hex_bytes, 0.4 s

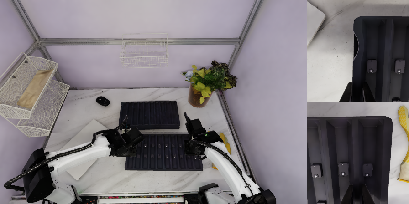R 196 790 336, 1 96 26, 100 -1 -1, 12. L -125 792 337, -1 94 34, 100 1 -1, 11. Camera 905, 0 77 63, 100 0 0

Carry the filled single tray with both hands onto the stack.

AE17198D68087F97D4FFFAB87389007FF8047EBFFF
